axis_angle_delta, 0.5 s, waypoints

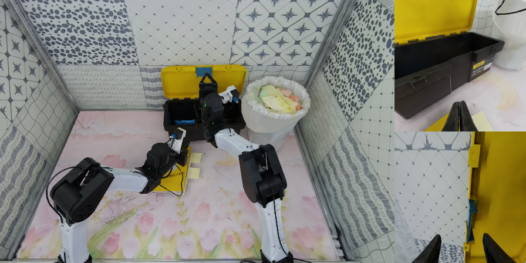R 613 -104 307, 99 3 17, 17 -2 -99, 53. L 443 -24 130, 82 -53 -22, -54 -84 1, 0. Camera -111 -64 884, 63 0 -78, 0 -100 0

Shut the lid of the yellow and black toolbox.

right position: -0.1 0.3 -1.4; rotation: 0.39 0.91 -0.14 1.4; gripper: 5.4
left position: 0.0 0.0 0.0
